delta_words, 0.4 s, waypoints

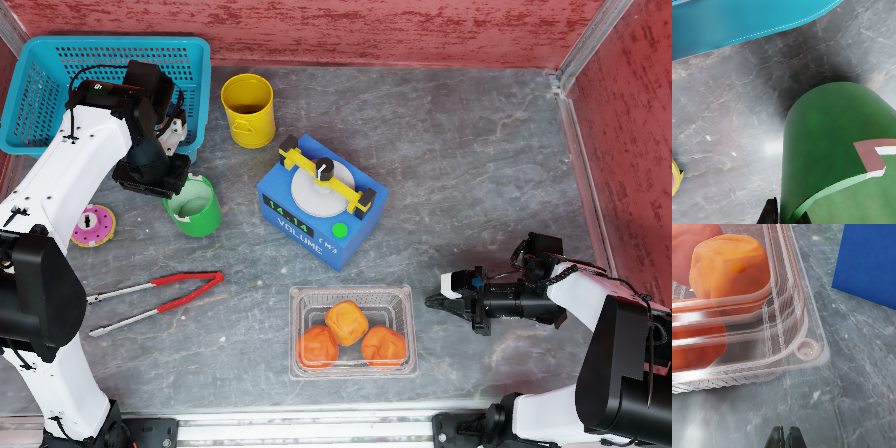R 211 798 201, -86 50 10, 11 -1 99, 0. L -243 744 370, -1 100 3, 98 1 -20, 5. Camera 851, 5 92 39, 100 -6 0

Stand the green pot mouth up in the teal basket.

R away 2 tipaway 0 L right 1 down 4 away 1 tipaway 0 close 5
